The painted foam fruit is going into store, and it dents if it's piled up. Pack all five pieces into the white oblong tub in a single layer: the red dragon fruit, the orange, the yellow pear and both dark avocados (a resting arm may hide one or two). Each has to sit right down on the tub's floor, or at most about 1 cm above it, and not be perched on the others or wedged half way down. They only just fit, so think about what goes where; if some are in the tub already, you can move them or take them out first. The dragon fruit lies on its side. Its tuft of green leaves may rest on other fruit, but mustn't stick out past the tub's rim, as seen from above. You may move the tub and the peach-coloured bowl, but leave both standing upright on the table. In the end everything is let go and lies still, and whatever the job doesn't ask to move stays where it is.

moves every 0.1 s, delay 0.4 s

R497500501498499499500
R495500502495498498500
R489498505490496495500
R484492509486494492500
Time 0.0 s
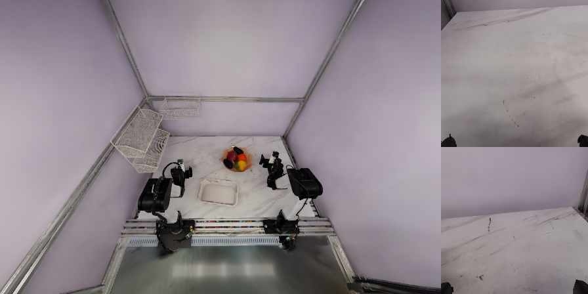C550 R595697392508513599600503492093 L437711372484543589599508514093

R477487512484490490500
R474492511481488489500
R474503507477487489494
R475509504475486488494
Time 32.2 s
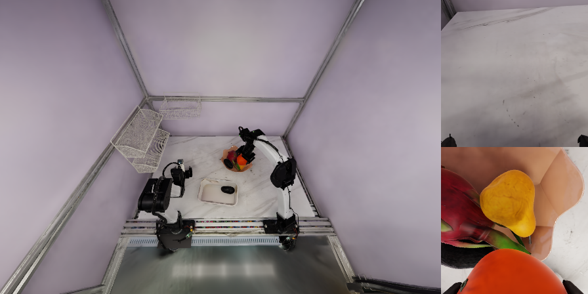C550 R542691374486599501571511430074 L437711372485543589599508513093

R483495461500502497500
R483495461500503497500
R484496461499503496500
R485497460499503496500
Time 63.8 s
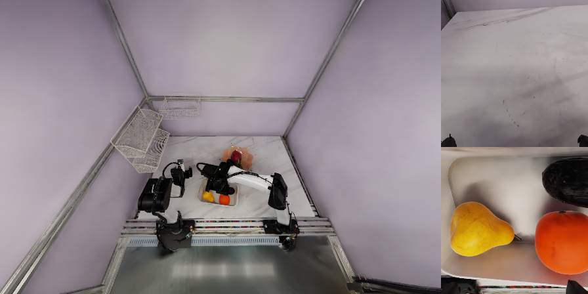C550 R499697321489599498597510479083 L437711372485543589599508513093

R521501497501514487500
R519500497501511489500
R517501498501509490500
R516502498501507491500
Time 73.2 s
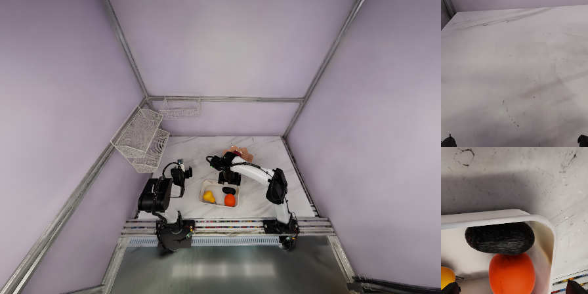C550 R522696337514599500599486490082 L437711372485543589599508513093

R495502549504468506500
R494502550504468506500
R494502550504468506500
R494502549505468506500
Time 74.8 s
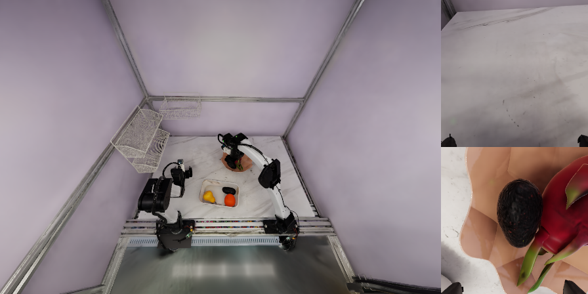C550 R529696375503600509570491571077 L437711372485543589599508513093

R491503511501496505500
R490503509501498505500
R489503509501499505500
R489503508501499505500
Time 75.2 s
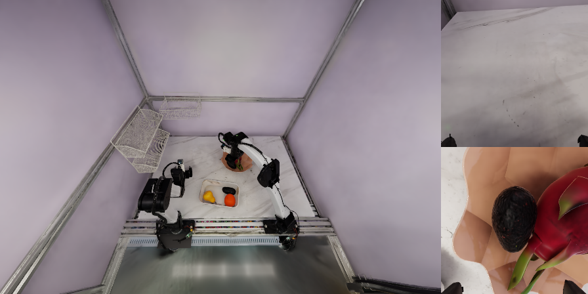C550 R530696377502599510566491575077 L437711372485543589599508513093

R489504508501499505500
R491503507501500505500
R493502506502500504500
R495500505502500503500
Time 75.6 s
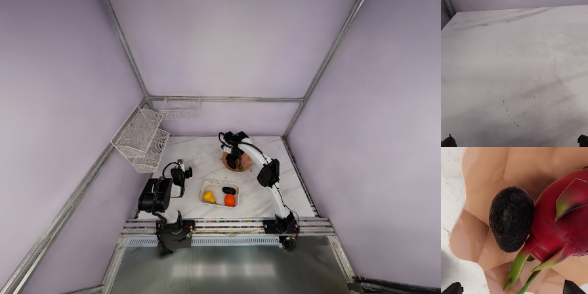C550 R530696378502600509565492576077 L437711372485543589599508513093

R497499503
hold
hold
hold
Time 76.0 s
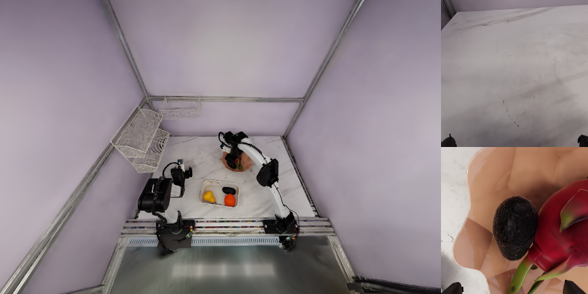C550 R528697379499600509564494576077 L437711372485543589599508513093

hold
R501503499501500501495
R500506499502501502495
R500506499504501504490
R497496503507501507490
R495488506510501509490
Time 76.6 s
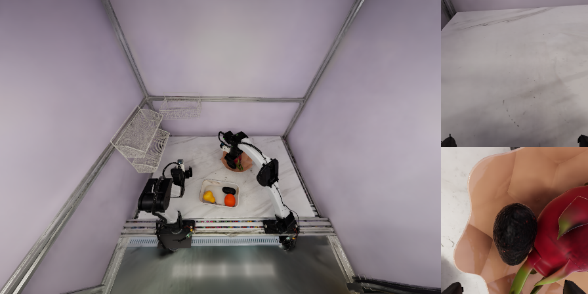C550 R527698380498599510564494576075 L437711372485543589599508513093

R494484508510501509495
R494488507509501508490
R495491506508501508490
R496494505508501508490
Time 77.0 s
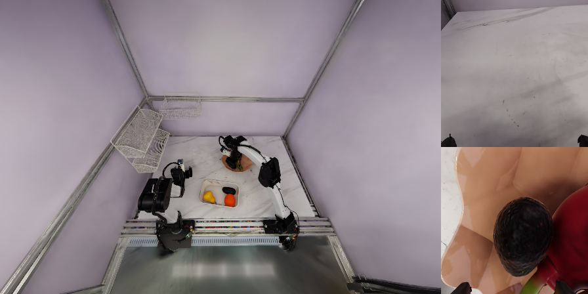C550 R528705378498600509565495576062 L437711372485543589599508513093

R496494505508502508494
R495492506509502508500
R494489507509502508500
R494489507507501507500
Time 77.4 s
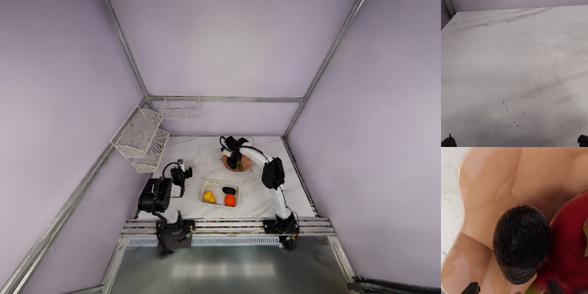C550 R528706378493599513565495576049 L437711372485543589599508513093

R493490508506501506500
R494492507505501505500
R496495505504501503500
R497497504503501503500
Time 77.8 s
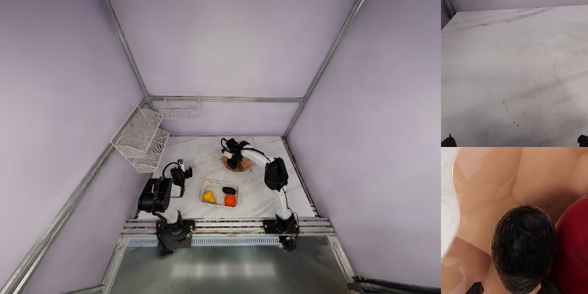C550 R528709378489598517565494576046 L437711372485543589599508513093

R498498504502501502500
R499500504
R499502504501501501508
R500503504501501501508
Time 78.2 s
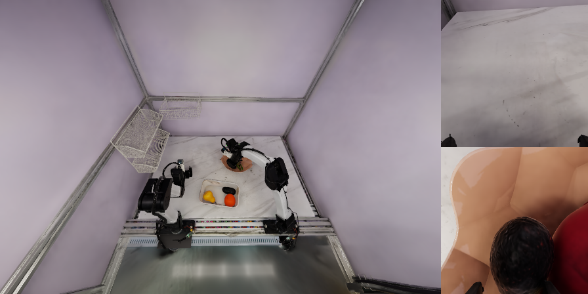C550 R527709380487597519565494575046 L437711372485543589599508513093

R500506505501501501508
R500509505
R500511505500501501505
R500513505
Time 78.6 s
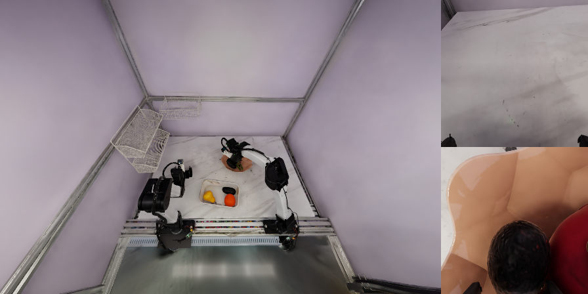C550 R527709381486597521566493575053 L437711372485543589599508513093

R501515505
R501515505
R500515504
R500515504
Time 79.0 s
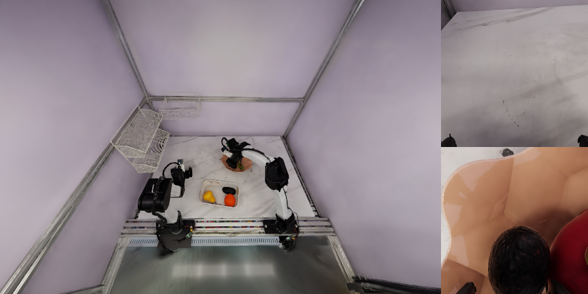C550 R526710382485597521566494575058 L437711372485543589599508513093

R500514502
R500513500
R500511499
R500510498
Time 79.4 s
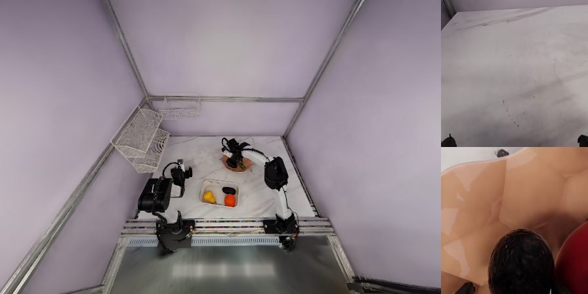C550 R527712383485596522567494574059 L437711372485543589599508513093

R500509497
R500507497
R500503498
R499497499
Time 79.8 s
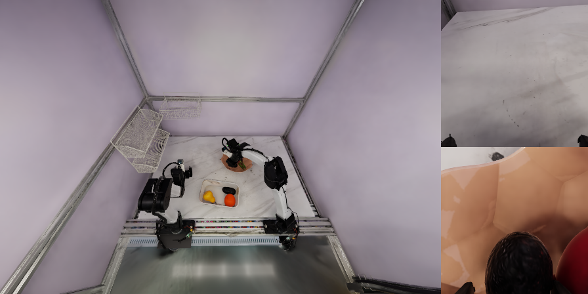C550 R527713385485596523567493574059 L437711372485543589599508513093

R499495500
R499496500
R499496500
R499496500
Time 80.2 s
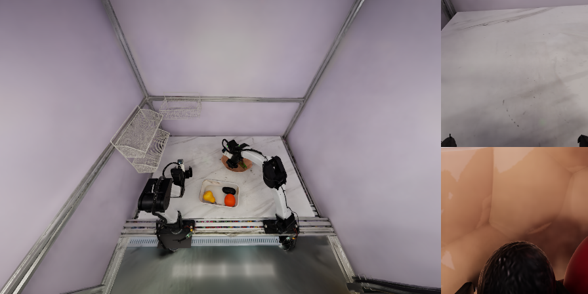C550 R528717384486597520567494574059 L437711372485543589599508513093

R499496500
R499496500
R499496500
R499496500
R500496500
R500496500
R500496500
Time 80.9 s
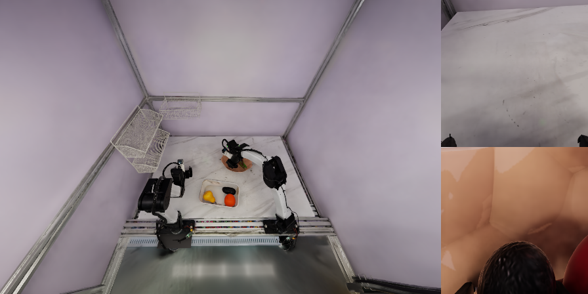C550 R527717384486597520567494574059 L437711372485543589599508513093

R500496501
R500496501
R500496501
R500496501
R500497501
R500497501
R500497501
R500498501
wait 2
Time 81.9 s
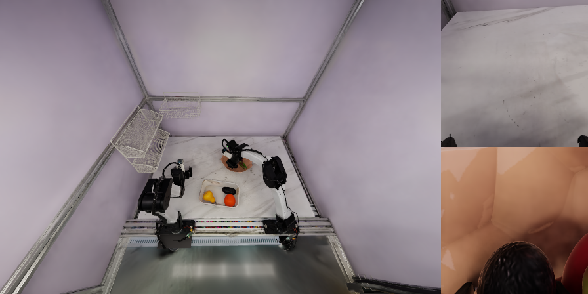C550 R527716384486597520567494574059 L437711372485543589599508513093

hold
R500500501500500500495
R500500501500500500495
R500500500500500500490
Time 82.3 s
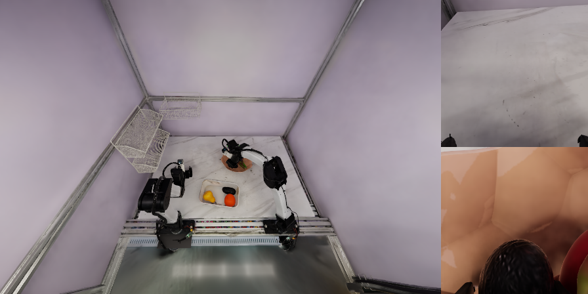C550 R527716384486597521567494574059 L437711372485543589599508513093

R500500501500500500490
R500500500500500500490
R500500500500500500490
R500500501501500500490
R500500501501500500495
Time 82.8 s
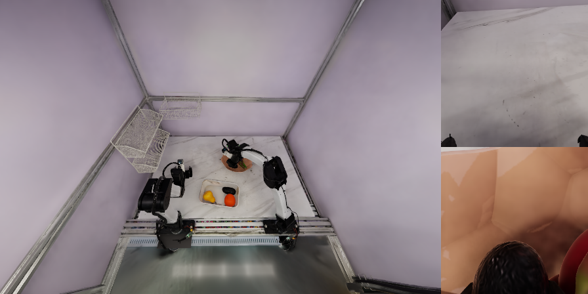C550 R527716384486597521567494574051 L437711372485543589599508513093

R500500501500500500495
R499500501500500500495
R500500500500500500505
hold
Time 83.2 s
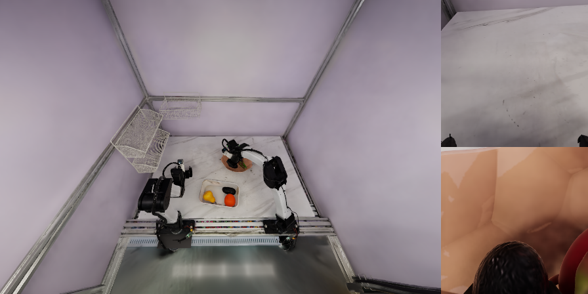C550 R527716384486597521567494574048 L437711372485543589599508513093

hold
R500495500
R500490499
R501478497
R501467496
R502457494
R502453492
R502456486498503499500
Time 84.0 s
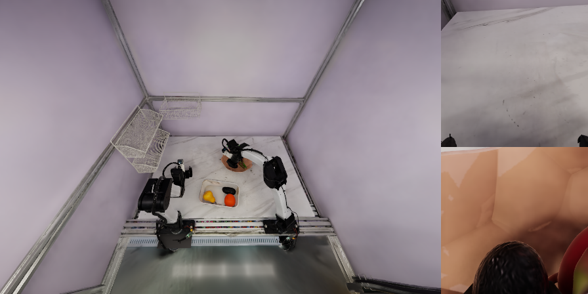C550 R527714384486597520567494574048 L437711372485543589599508513093

R501461480496506499500
R499475472493513499500
R497485466491519499500
R495495463490524500500
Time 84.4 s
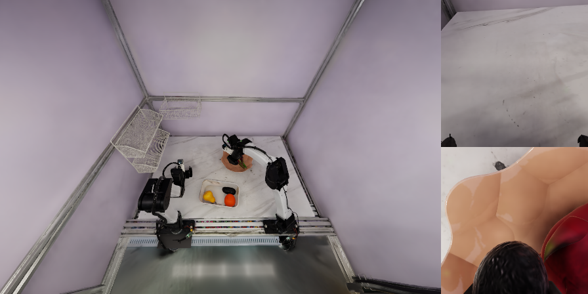C550 R527700384484596523567494574048 L437711372485543589599508513093

R494500463490528500500
R494503465491531500500
R496506464490532500500
R496508464490533499500
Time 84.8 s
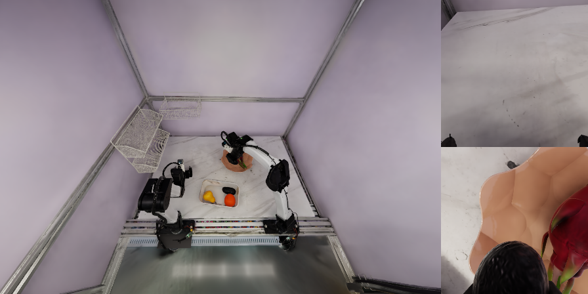C550 R524693376486597519576498565048 L437711372485543589599508513093

R496509465490533499500
R496508465491533498500
R497508465492533497500
R497507465492533497500
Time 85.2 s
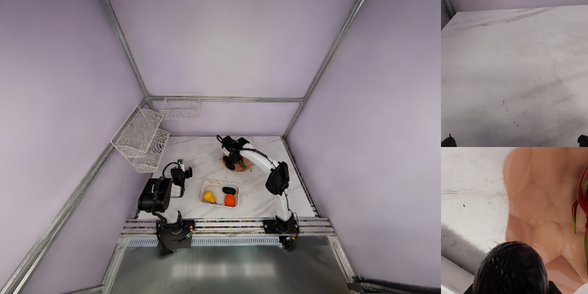C550 R520692367488598516588503547048 L437711372485543589599508513093

R498507465493533496500
R498507465493534496500
R499508465493534495500
R499508465493534495500
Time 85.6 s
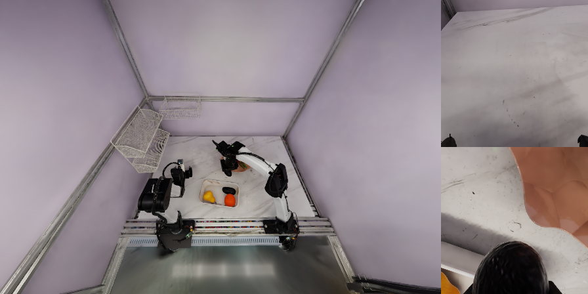C550 R515694356492599510598506516048 L437711372485543589599508513093

R499508465494534494500
R499509465493533493500
R499509464493533493500
R499510466493533493500
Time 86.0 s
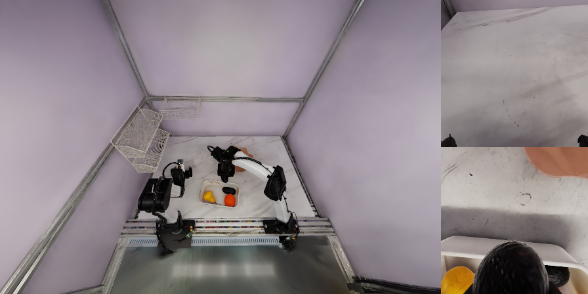C550 R511694346495600507599506487048 L437711372485543589599508513093

R499510469494531493500
R500510475495525493500
R501511479495522492500
R501511482495519492500
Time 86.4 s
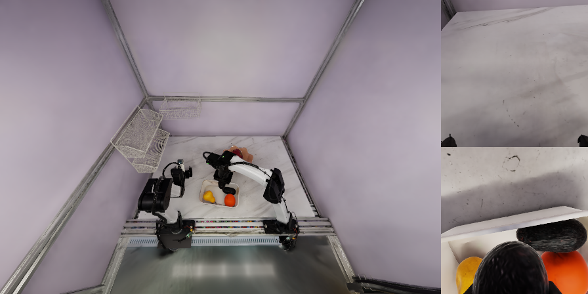C550 R508695336498600503591503460048 L437711372485543589599508513093

R502512484495517492500
R503515485495514492500
R504515486495512492500
R504515489496509492500
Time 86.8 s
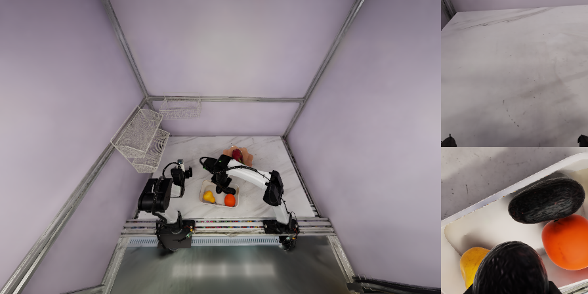C550 R506694331499600501582501443048 L437711372485543589599508513093

R504515489496509492500
R504515489496509492500
R504514489496508492500
R505514491496506492500
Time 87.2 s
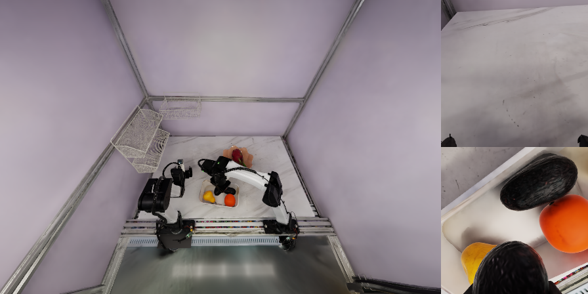C550 R505694327500600499574499433048 L437711372485543589599508513093

R505513494497504492500
R506514495497503493500
R507513496497502493500
R507513496497501493500
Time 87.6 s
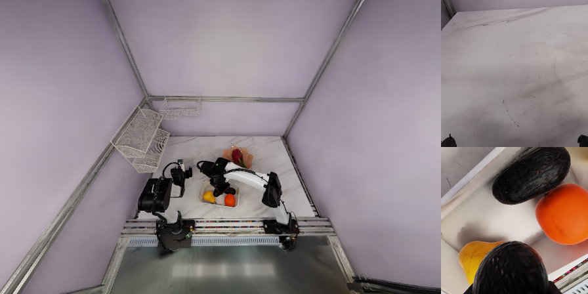C550 R504694325501600498570498428048 L437711372485543589599508513093

R507513496497501493500
R507512496497501493500
R505509497498501495500
R503504498
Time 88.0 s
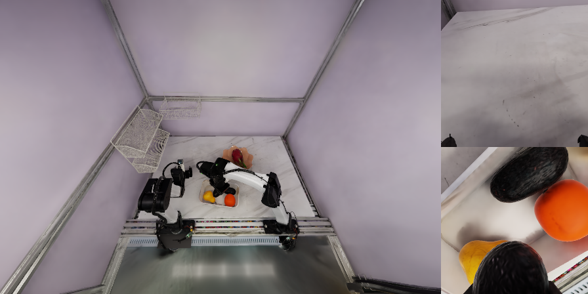C550 R504695325501600498569498427048 L437711372485543589599508513093

hold
hold
hold
hold
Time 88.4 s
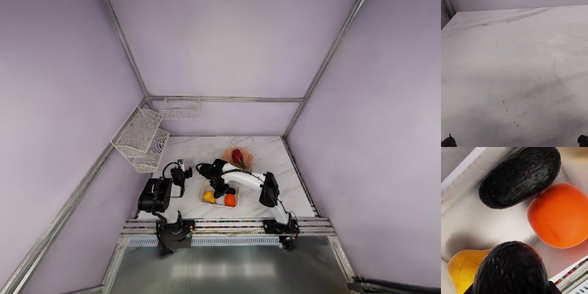C550 R505698324507600495568492427048 L437711372485543589599508513093

hold
R500502500
R500505500500499499500
R500508500
R500511500500498498500
R499514500
R499515500500497498500
R498515501500497499500
R498515501
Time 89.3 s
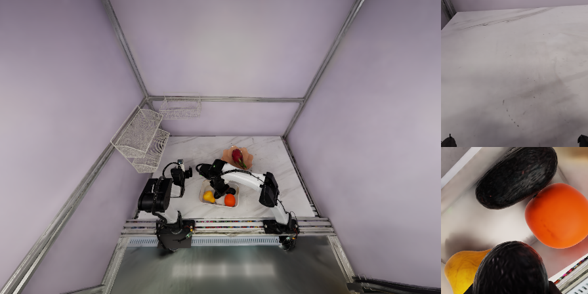C550 R506698323508600495568491427048 L437711372485543589599508513093

R498515502500497499500
R498515501500497499500
R497514501500496499500
R498512501500497499500
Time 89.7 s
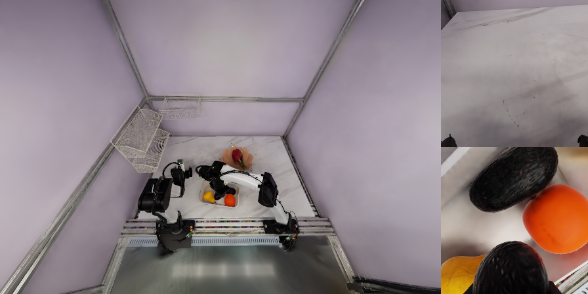C550 R506701323510599494568489427048 L437711372485543589599508513093

R498512501500497499500
R499513501500497499500
R499514501500496499500
R499515501500496499500
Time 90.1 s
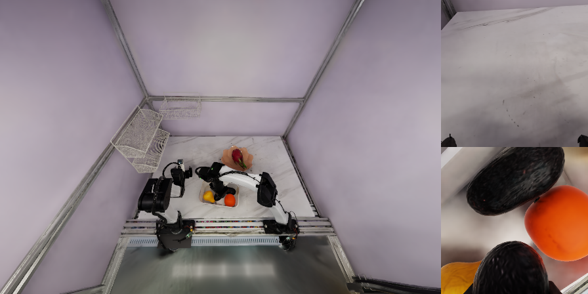C550 R506704323511599493568488428048 L437711372485543589599508513093

R498515501500496499500
R498515501500496499500
R498515501500496498500
R499515501500497498500
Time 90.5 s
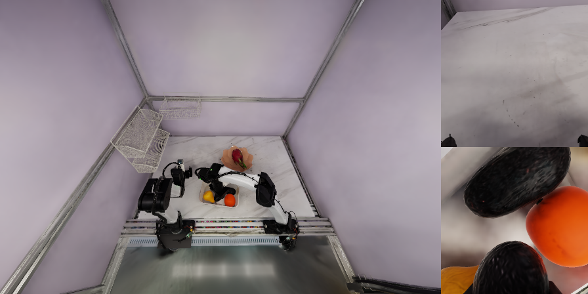C550 R505707322512599493569486429048 L437711372485543589599508513093

R499515501500497498500
R499514501500497499500
R500514501500496499500
R500512501500496499500
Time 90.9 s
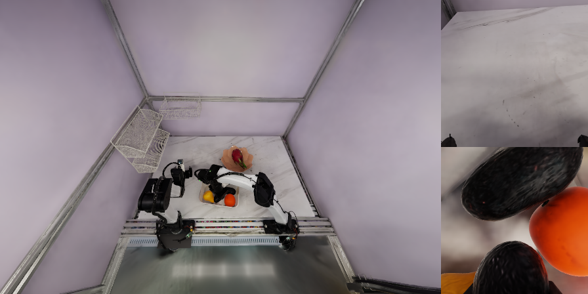C550 R505710322514599492570484431048 L437711372485543589599508513093

R501513501501497499500
R501513501
R503514501
R502513501
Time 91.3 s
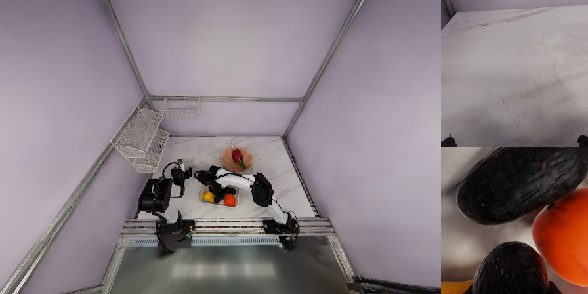C550 R505713322515598492571483432048 L437711372485543589599508513093

R502513502
R502511502
R501508502
R500504503
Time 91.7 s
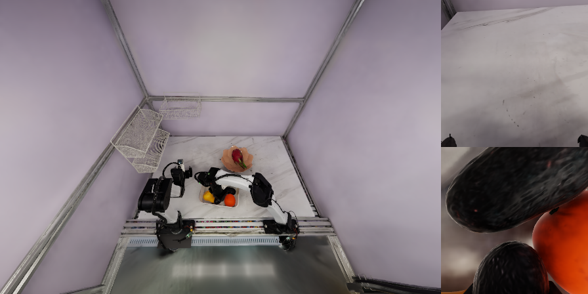C550 R506716321517598491571482432048 L437711372485543589599508513093

R499501503
R499500503
R500500503
R500500503
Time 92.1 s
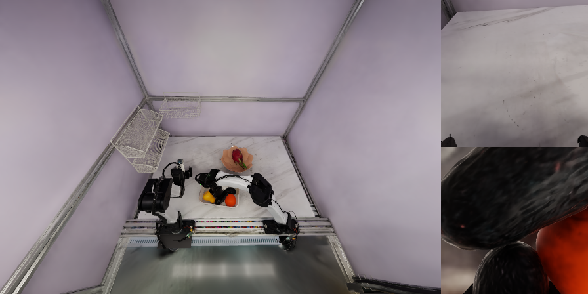C550 R506719321517598491571482432048 L437711372485543589599508513093

R500500502
R500499502
hold
R500499502
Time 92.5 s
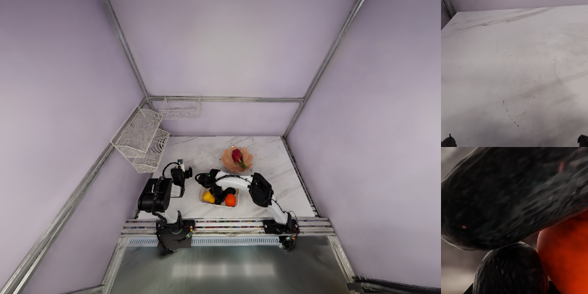C550 R506719321517598492571482432048 L437711372485543589599508513093

hold
hold
hold
hold
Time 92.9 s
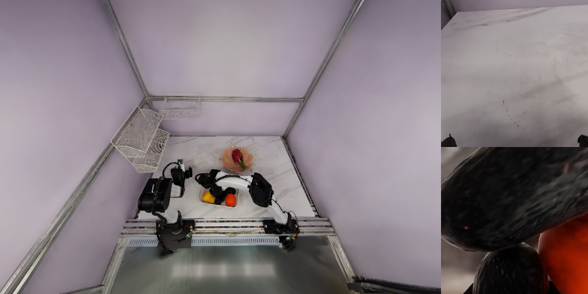C550 R506719321516598492572483433048 L437711372485543589599508513093

hold
hold
hold
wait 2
R499499500499500500514
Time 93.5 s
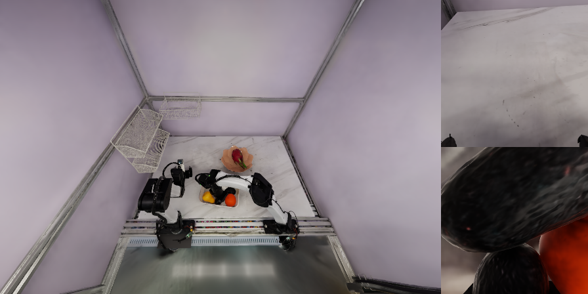C550 R506719321516598493572483433048 L437711372485543589599508513093

R499499501
R499498500499500500505
R500497499
R499492499
R498487500499500501500
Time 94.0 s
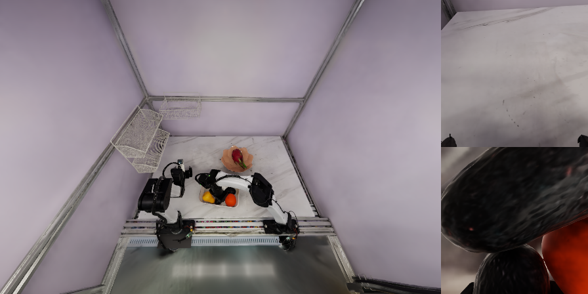C550 R506719322516599494573484433061 L437711372485543589599508513093

R496475500500500502500
R495466500500500502500
R496457502500500503500
R498453503500499503500
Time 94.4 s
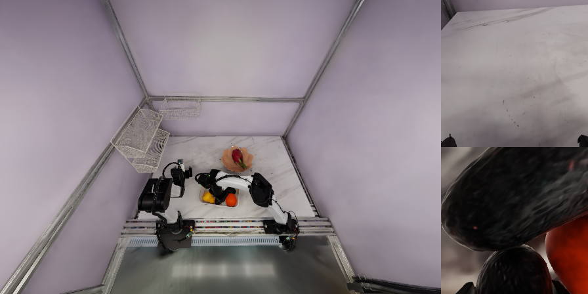C550 R505719322515599494573485433058 L437711372485543589599508513093

R508458513500494503500
R516464522501489503500
R524474533501485502507
R525481539502483503507
